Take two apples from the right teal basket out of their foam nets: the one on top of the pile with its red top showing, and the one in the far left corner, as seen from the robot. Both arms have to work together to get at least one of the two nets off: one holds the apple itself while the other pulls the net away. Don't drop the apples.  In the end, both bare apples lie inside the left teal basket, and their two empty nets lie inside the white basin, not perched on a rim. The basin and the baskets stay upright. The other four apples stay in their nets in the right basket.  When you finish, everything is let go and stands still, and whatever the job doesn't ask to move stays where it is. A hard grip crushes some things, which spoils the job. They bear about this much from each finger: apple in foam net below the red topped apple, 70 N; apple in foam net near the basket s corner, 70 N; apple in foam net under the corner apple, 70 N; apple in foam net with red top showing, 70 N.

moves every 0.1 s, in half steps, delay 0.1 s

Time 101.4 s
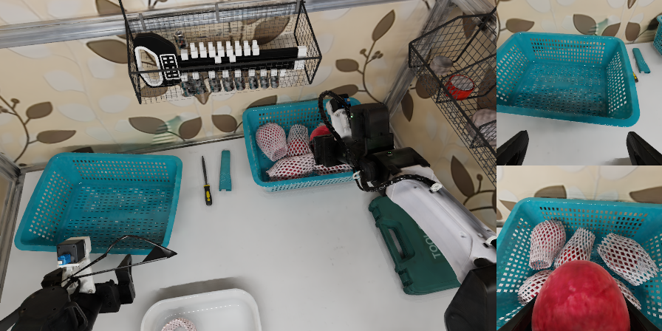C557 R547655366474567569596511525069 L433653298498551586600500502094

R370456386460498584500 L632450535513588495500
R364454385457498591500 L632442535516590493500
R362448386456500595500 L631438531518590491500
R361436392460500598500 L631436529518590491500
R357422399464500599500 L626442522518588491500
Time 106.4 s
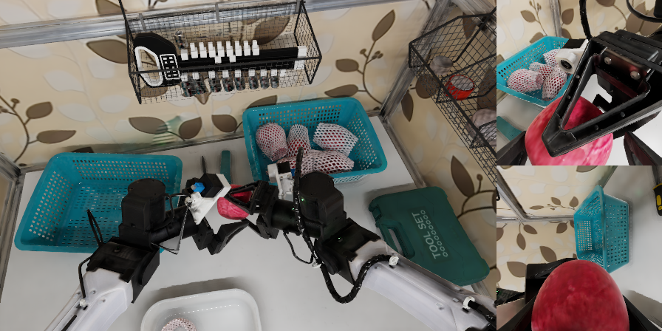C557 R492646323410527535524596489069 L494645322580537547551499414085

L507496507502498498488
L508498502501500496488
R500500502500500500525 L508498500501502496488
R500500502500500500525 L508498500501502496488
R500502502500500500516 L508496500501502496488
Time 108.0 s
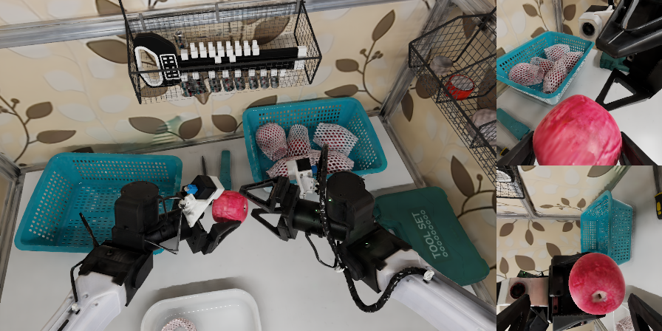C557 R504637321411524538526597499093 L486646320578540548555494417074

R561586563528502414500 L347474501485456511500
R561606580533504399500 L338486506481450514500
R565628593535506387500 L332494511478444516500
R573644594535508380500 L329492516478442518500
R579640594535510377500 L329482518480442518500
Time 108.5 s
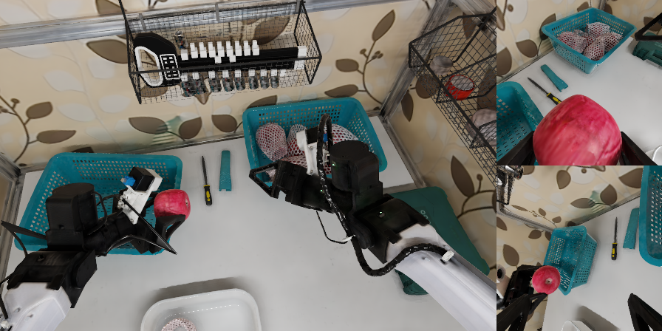C557 R511639334426545550562575524093 L459647322560553560575488435074

R583630592540510375500 L329478518480442518500
R577618593536508383500 L329490520476440518500
R569608592533506390500 L330512521470438516500
R557602591519504408494 L338538524464436517500
R549596590508502422494 L344548525462434517500
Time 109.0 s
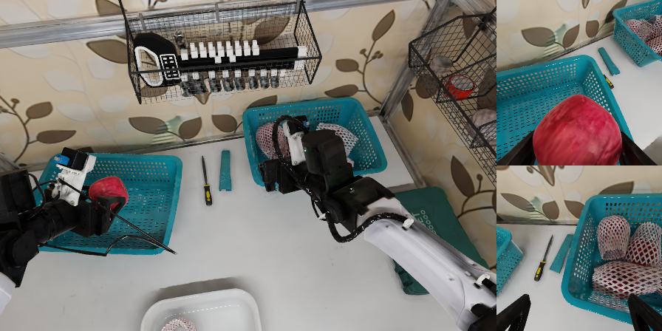C557 R520653353463561570592517535092 L427644327531567567594490467074

R533590588496500440492 L360548527466436518500
R528592583486500450500 L370544527468436518500
R524598570476500458500 L394534519474444515500
R530608561471502461500 L411524515481452512500
R532608541468502467500 L436512501488466510500
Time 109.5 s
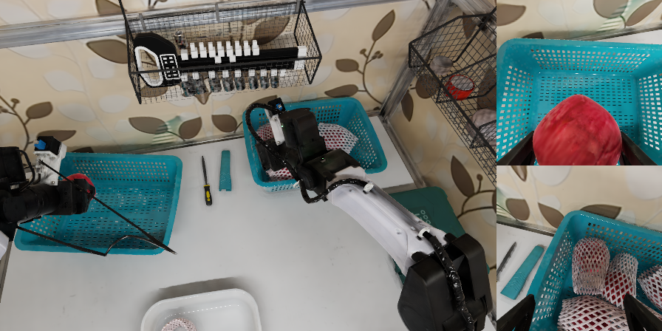C557 R519658372477563574592490537084 L406654334504582557600496500074

R532608525468502469500 L454502497494476507500
R533594507471502474500 L464494495499482506500
R534586495474504478500 L470490498501486506500
R535582487475504481500 L471488500503486505500
R533580488477506483500 L473488503505488505500
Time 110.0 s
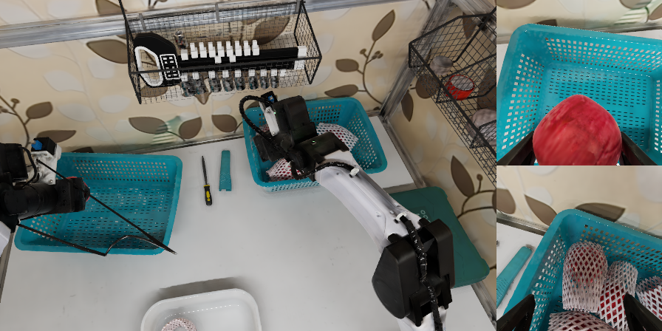C557 R519662379480568571591485539084 L403656334498585552600498508074

R533576490479506483500 L473490503505488505500
R532574492479506483500 L473490503505490505500
R530574492480506486500 L473490503505490505500
R530574494480506486500 L473490503505490505500
R530576492480506486500 L473490503505490505500
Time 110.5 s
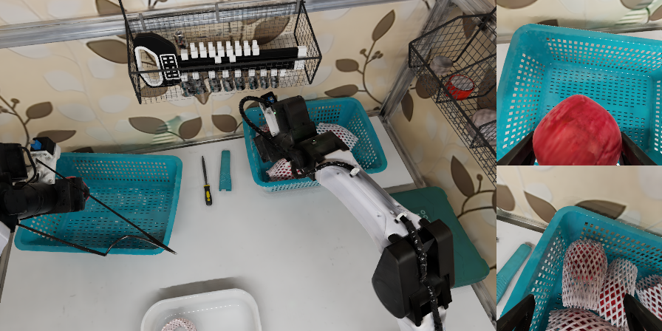C557 R519662378481569570590485540084 L402656334498585552600498508074

R530576492480506486500 L473490503505490505500
R530576492480506486500 L477490503505490505500
R530576492480506486500 L485490503503494505500
R530576492480506486500 L493492503
R528572491480506486500 L497492504
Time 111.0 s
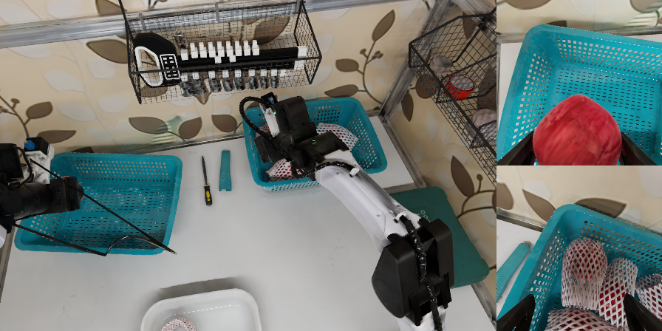C557 R520664378482570569591484539084 L399656334494585553599500512074

R520552492486504489500 L499492504
R511522494493502494500 L499492504
R502496498 L499492504
R500492500 L499492504
R500492500 L499492504
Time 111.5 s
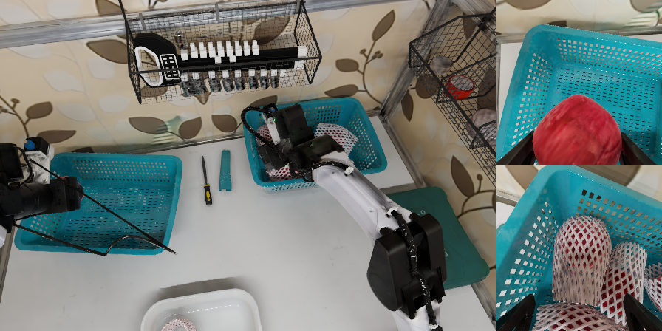C557 R523673377487576564590483539084 L399656334494585553599500512074

R500492500 L502494502
R500492500
R500492500
R500492500
R500492500
R500494498
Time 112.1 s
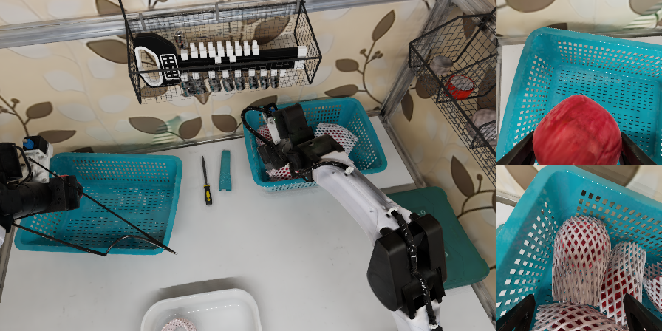C557 R523672377487576564590482539084 L399655334494584553599500512074

R500494498
R500494498
R499500504 L502508502
R498502508 L503516505
R496512518 L504540509498500500500
R497530526 L506562509494500499500
R498552532 L507590514490502498500
R498566532493500496500 L509610518488502498500
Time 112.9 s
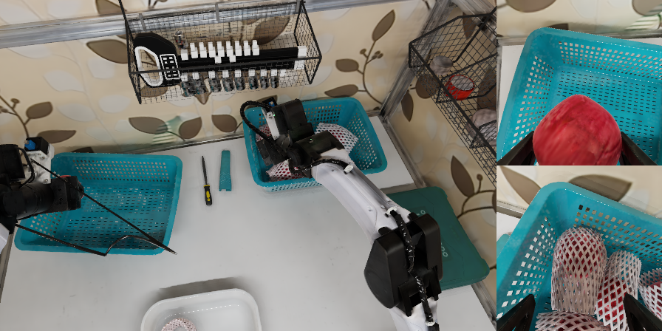C557 R522671381487574566591482538084 L399658335493584554599500513074

R499560526493500496500 L509618518488502498500
R496550520494498499500 L511616518490502498500
R498538512 L511598518494502499500
R498528510 L508586520
R499524506 L507568516
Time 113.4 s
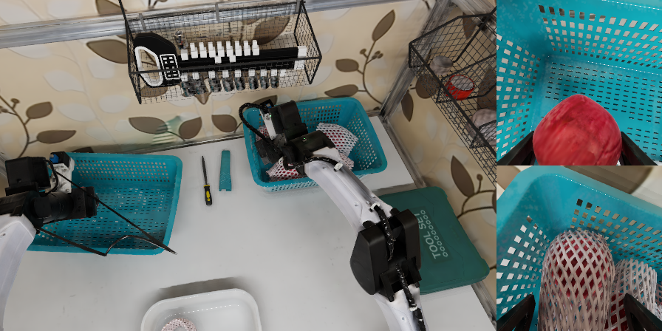C557 R522678386488575565591481538084 L399677338494587548599499513074

R498522502 L508560512
R498522498 L507546507
R498522498 L507538506
R498524498 L508532500496502499517
R498524498 L509528496494502499517
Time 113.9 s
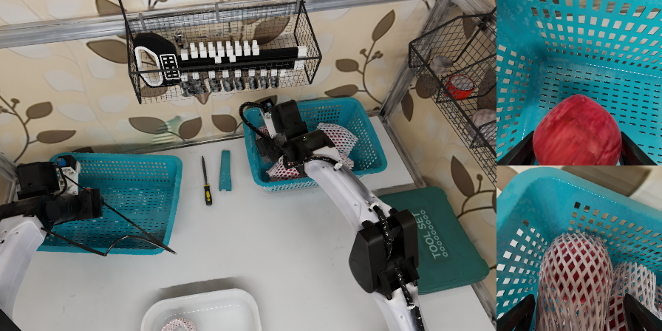C557 R522678387488574566591481538084 L398683341494586550599500513076

R498522498 L511518486494502499511
R498524498 L513510476490502498500
R498524498 L514490460490502498500
R498524498 L516470444490502498500
R498524498 L518444422490502498500
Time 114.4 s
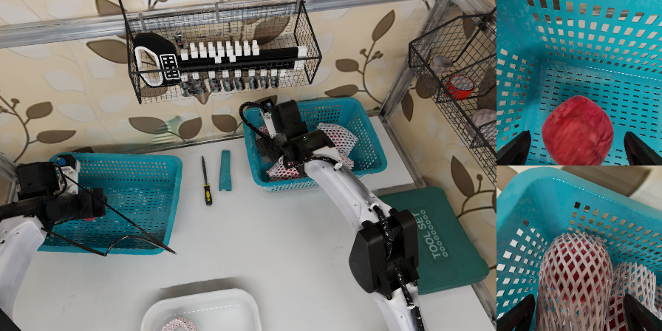C557 R522678387488574566591481538084 L399682340494586550599500513089

R498524498 L518422412492502498500
R498522498 L519418398492502498504
R498516498 L517426387490502498500
R500510498 L514448380488502498500
R500506498 L510460382486502497500
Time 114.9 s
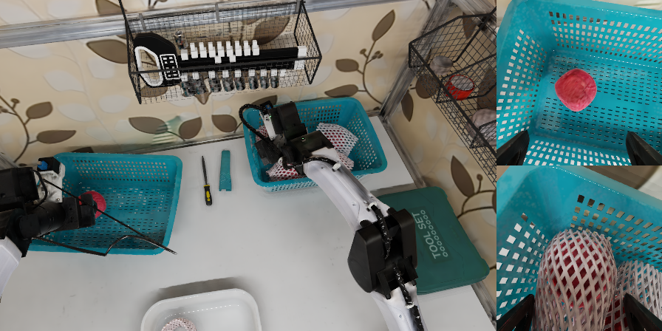C557 R521681386487576564590482539084 L402662325492584553599500513093

R502504500 L508480400484504497500
R502504500 L510490418484504497500
R502504500 L512508441485506495500
L513520456485506495500
L511524466487504495500
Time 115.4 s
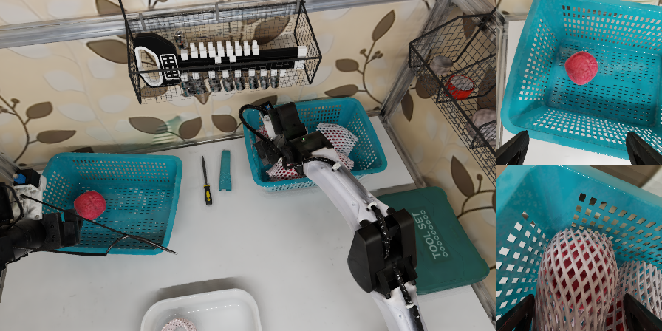C557 R521681386487576564590482539084 L401656315491585553599502514093

L511524467487504495500
L508522469489504496500
L508518471489504496500
L508518471489504496500
L508516473491504496500
L508516473491504496500
L508516473491504496500
L508516473491504496500
L508516473491504496500
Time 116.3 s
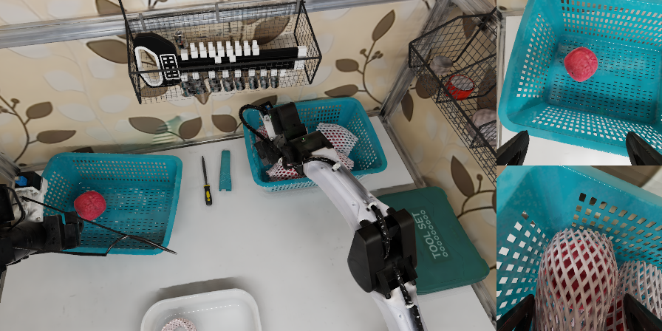C557 R521681386487576564590482539084 L402657314492585551599501514093

L507514477491504496500
L507508485495502497500
L506504491
L505502495
L503502496
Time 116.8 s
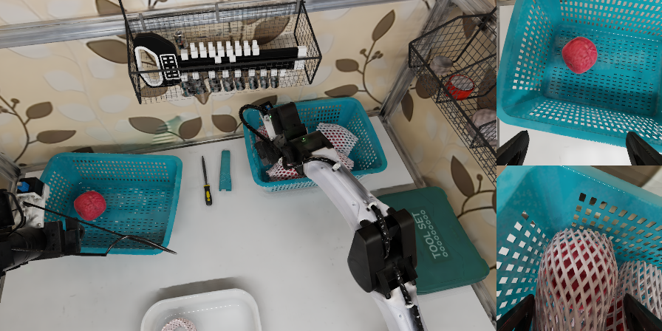C557 R521681386487576564590482539084 L402658312493587549599501513093

L503502496
L503502496
L503502496
L502500498
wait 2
R500502498500500500492 L513498497503506496500
R500502498500500500492 L522496494505512495500
R500500498500502498483 L545490491513524488500
R502498498498502498483 L562484494522536484500
R502496498498502498483 L587476495533548478500
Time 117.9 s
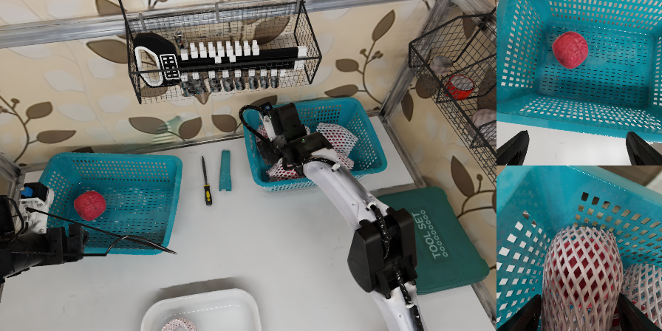C557 R521682387486575564590483540067 L408659308502586550600495504093

R502494498500502498483 L602470498540558475500
R503494496500502498483 L612464500544564472500
R503494496500502498492 L618460504547568471500
R503488496504502499492 L624458501549572471500
R503482496508502500492 L627458497549572469500
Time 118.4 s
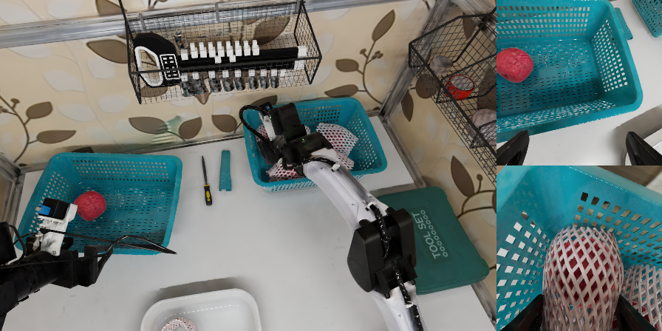C557 R521682387486575565590483539066 L423656304532573560594482472093

R503466495514502503490 L630456494549574469500
R504452493520500504490 L633454490550574467500
R501436494525500505490 L631452488552574468500
R501420496531502508490 L630454484552574468500
R500412500531504510490 L626454481550574467500
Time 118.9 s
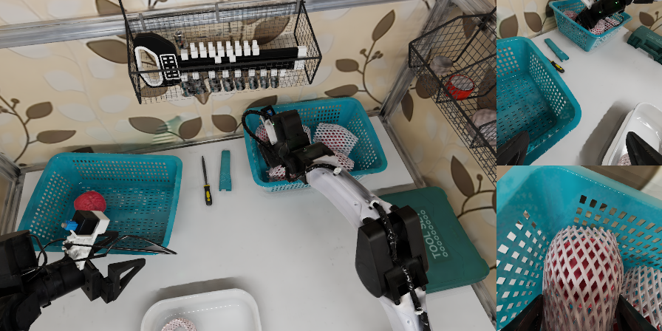C557 R521682387484569571590481539066 L445651302568549555571478433093

R498406502531504510490 L625460478548574467500
R495408505527504508490 L617470477544570466500
R495410505523504507490 L611478474539566467500
R495412505520502504490 L590480478534556472500
R495412505520502504490 L573480482529546477500
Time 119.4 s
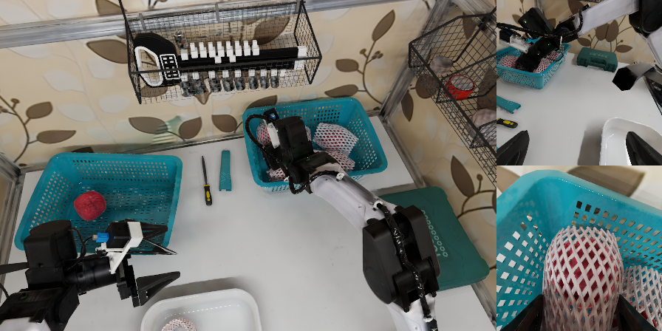C557 R522681386482563575591481537066 L467645298592523531534490406093

R495412505520502504490 L546486487520532484500
R495412505518504504490 L528492491513522488500
R495414505518504504490 L517500495506514491500
R495412505518504504490 L513506498501510494500
R495414505518502504490 L513512498497508495500
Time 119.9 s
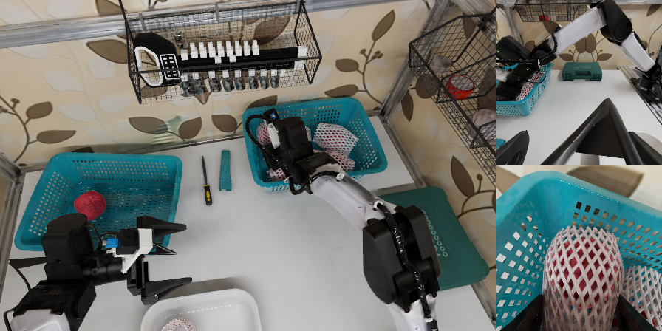C557 R522681386482563576591481537066 L474641296597513520520501402093

R495414505518502504490 L511516498495508497500
R495414505518502504490 L511516498493508496500
R495414505518502504490 L511516498493506496500
R495412505518502504490 L511516498493506496500
R495416505517502506490 L510516500495506497500
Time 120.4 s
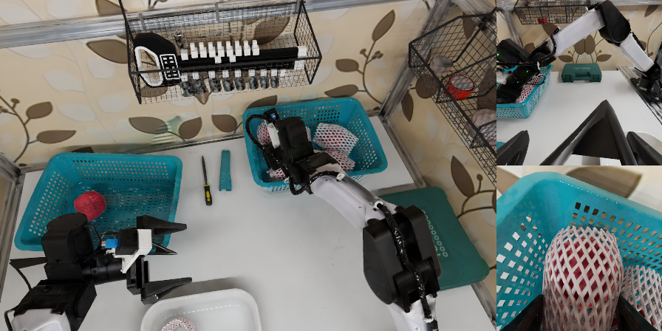C557 R522680386483563576591481536066 L474641296597512519519502402093

R494416507517502506490 L511516498492506498500
R494416507517502506490 L511516498492506498500
R494418507515502505490 L511516498492506498500
R494418507515502505490 L510514500493506496500
R493416507515502505490 L510514500495506497500
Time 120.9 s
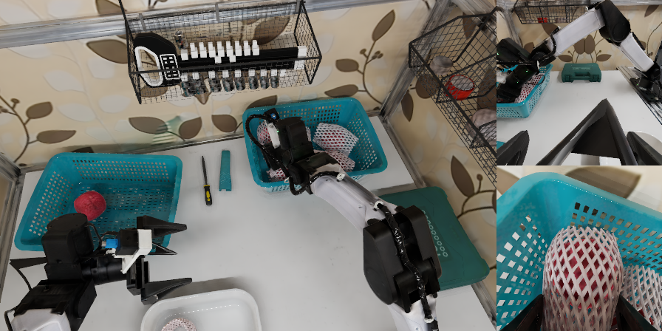C557 R522680386483563576591481536066 L474641296597512519519502402093

R493416507516502503490 L510514500495506497500
R493416507516502503490 L510514500495506497500
R494416507515502505490 L510514500493506496500
R496418507515502505490 L510514500493506496500
R494416507515502505490 L511516498493506496500
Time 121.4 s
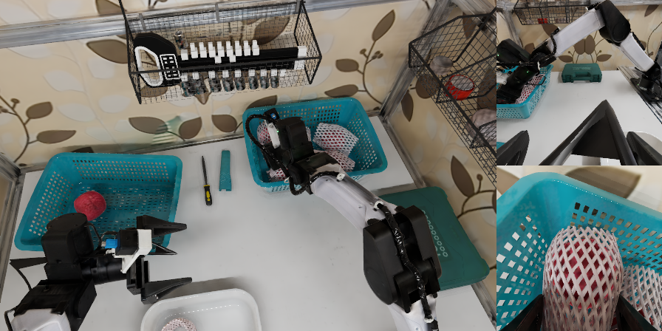C557 R522680386483563576591481536066 L474641296597512519519502402093

R493418507515502505490 L511516498492506498500
R493416507515502505490 L511516498492506498500
R494416507515502505490 L511516498492506498500
R494416507515502505490 L510514500495506497500
R494418507516502503490 L510514500495506497500
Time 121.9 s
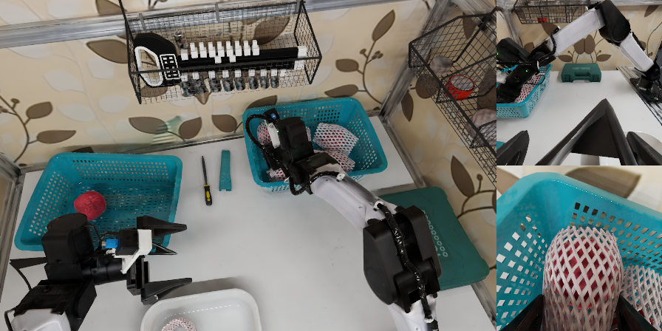C557 R522680386483563576591481536066 L474641296597512519519501402093

R493416507516502503490 L510514500495506497500
R493416507515502505490 L510514500495506497500
R494416507515502505490 L510514500493506496500
R495410505517502506490 L510514500493506496500
R495404503519502506490 L510516500492506498500
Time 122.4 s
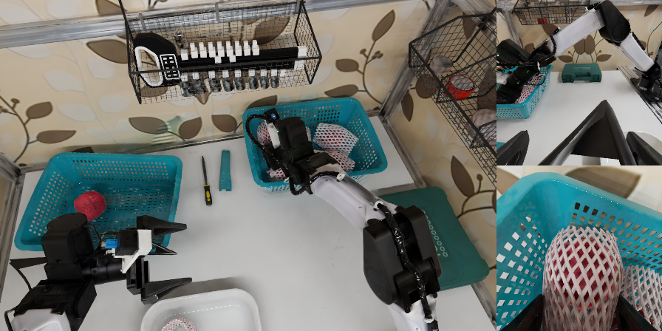C557 R522680386483563576591481536065 L474641296598512519519502402093

R496388499521502506490 L510516500492506498500
R497372495525502507490 L510516500492506498500
R497356487531502508490 L510514500495506497500
R498342479534502511490 L510512502495506497500
R497334465538500512490 L510512502495506497500
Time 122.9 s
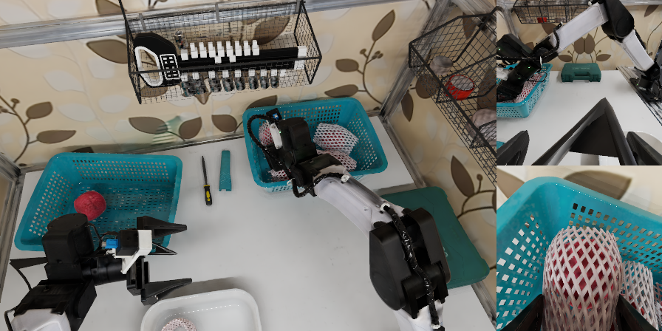C557 R523677383483562577591480536065 L474641296598512519519502402093

R495330454542498515490 L510514500495506497500
R488338436538488514490 L510514500495506497500
R480344427536480515490 L510514500495506497500
R470348418532466515490 L510514500493506496500
R461352410529454516490 L510514500493506496500
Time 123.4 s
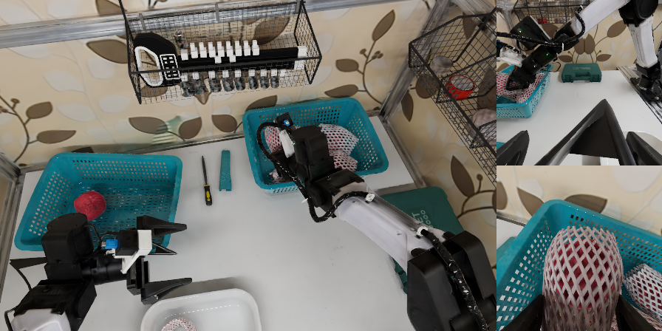C557 R527663370480555581591479537065 L474641296598512519518502402093

R449366400525438515490 L510512500492504498500
R440384392522428515490 L508508500494504499500
R434406382520418512490 L508508500496504499500
R429424375516412511490 L506508499
R433438368514410511490 L506508499496504499500
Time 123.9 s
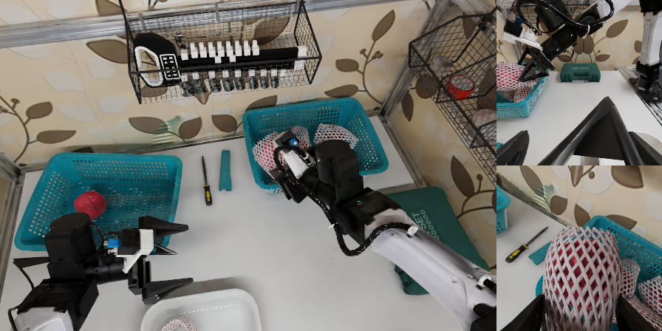C557 R521652350451551570574481565065 L474642296598512518518501402093

R436442362512408511490 L506508499496504499500
R438444355510406510490 L506506499
R439444351508406510490 L506506501
R442448345508404510490 L506506501
R444452342506404509490 L508506502
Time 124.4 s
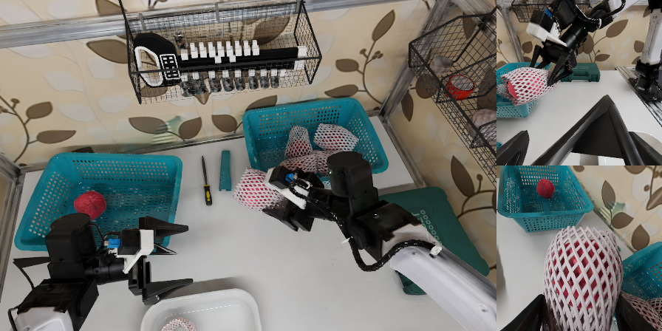C557 R512651325421551534530483594065 L474642296598512518518500402093

R447452348506410511490 L508504502
R450444357505416513490 L508504502
R460442388505434513490 L506504501
R471448410503448513490 L506504501
R482458439502464513490 L506504501
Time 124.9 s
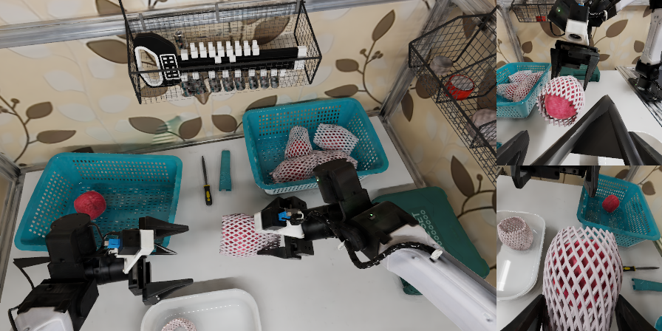C557 R505649307414551501492483598065 L474642296598512518518500402093

R487464454500474512490 L506504501
R486464467498482512490 L506504501
R485462472497484514490 L506504501
R484462476497486514490 L506504501
R484460476499486514490 L506504501
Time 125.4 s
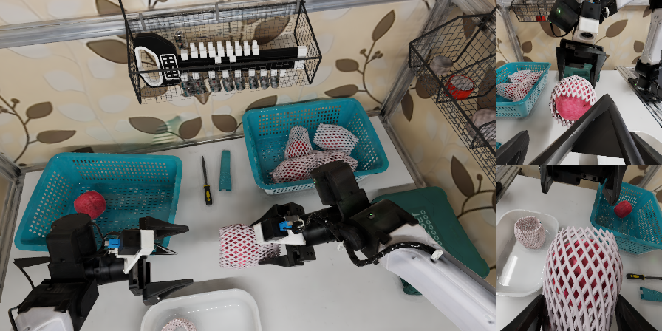C557 R505649303414551495484483597065 L474642296598512517517500402093

R484462478499488514490 L506500501
R484462478499488514490
R484462478497488514490
R484462478499488514490
R484462478499488514490
R484462478500488512490
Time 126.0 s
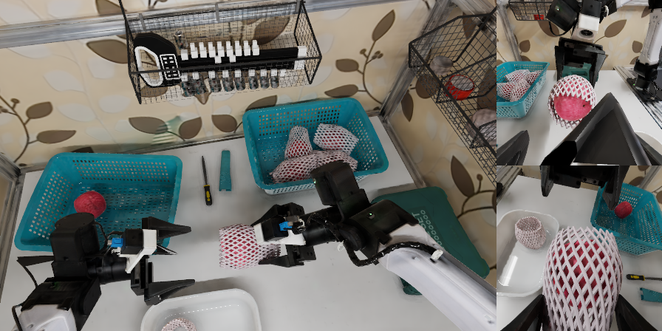C557 R505649303414551495484482597065 L475643296598512516516499401093

R484462478499488514490
R484462478497488514490
R484462478497488514490
R484462478499488514490
R484462478499488514490
R484462478500488512490
R484462478500488512490
R484462478497488514490
R484462478497488514490
R484462478498488512490
R484462478500488512490
R484462478499488514490
R484462478499488514490
R484462478499488514490
R484462478498488512490 L502502500
R484462478497488514490
R486464481500488512490 L504504501
R489468482498490510490 L506506501
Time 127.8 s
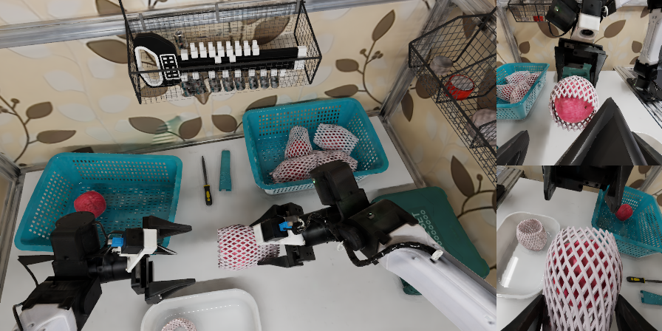C557 R504648302414550494483482597065 L475642296598511516516500401093

R489470483498490510490 L508508502
R489470483498490510490 L508510500
R489470483498490510490 L508512500
R489472483498492510490 L508516500
R491472484498492510490 L508520500494496501500
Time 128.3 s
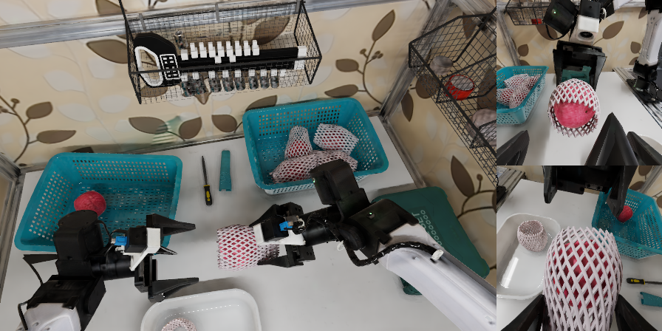C557 R504648302413550493482482597065 L477641296598510514514502401093

R491474484498492510490 L506522501494496501500
R491474484498492510490 L506522501494494501500
R491474484498492510490 L505520503495494503500
R491474484498492510490 L506520501495494503500
R491474484498492510490 L504520503495494503500
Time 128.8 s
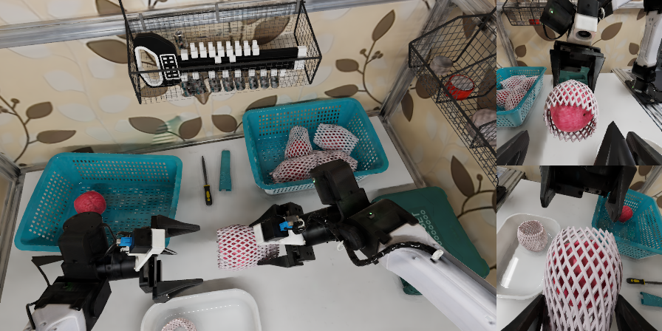C557 R504648302413550493482482597065 L479642296599509513513501401093

R489474483498492510490 L501520504495492503500
R491476486498492508490 L499520504495492503500
R494478491501494506490 L497520504495492503500
R495480493501496504490 L497520504495494503500
R497484493 L497520504493494503500
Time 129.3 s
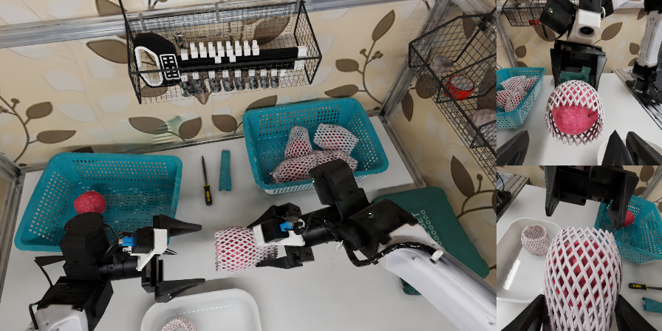C557 R503646301412547491481483597065 L480642296599509514513501401093

R497484493 L498520502493494503500
R497486493 L498518502495494503500
R497484493 L498518502495494503500
R497484493 L498518502495494503500
R497484493 L498518502495494503500
R497484493 L498518502495494503500
R497486493 L498518502495494503500
R497486495 L498516502495494503500
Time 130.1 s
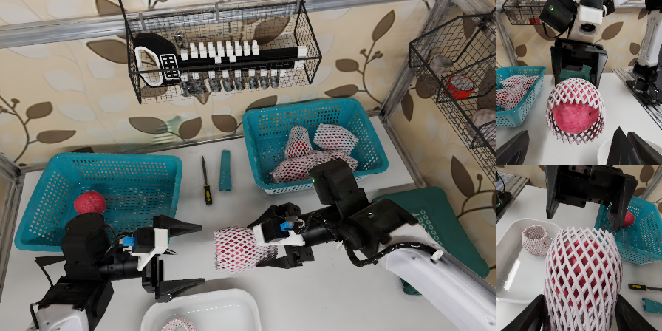C557 R503646301412547491480483596065 L480643296599510514514500401093

R499490496 L498510502
R501492496 L498504502
R501494496
R501494496
R501494496
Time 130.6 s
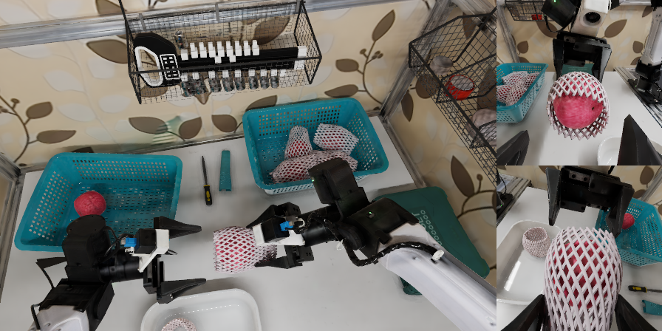C557 R503645300412547490480483596065 L480644297598511516516499401093

R501494496
R501494496
R500494498
R500494498
R500494498
R500494500
R500494500
R500494500
R500494500 L506500499
R500494500 L510502500
R500494500 L522504502
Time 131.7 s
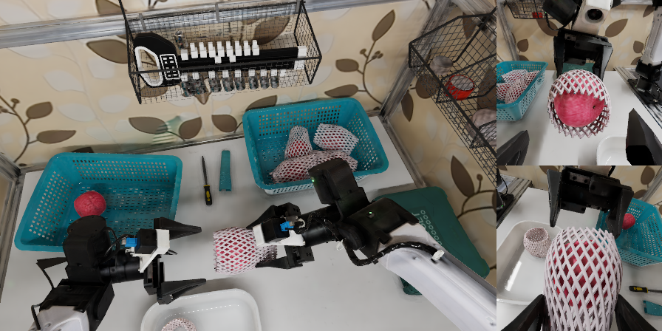C557 R503645300412547490480483596065 L480645296598511516516498401093

R500494500 L533502507
R500496500 L541502510504502499492
L544506515502500498492
L542508517502498500486
L538504516502498500490
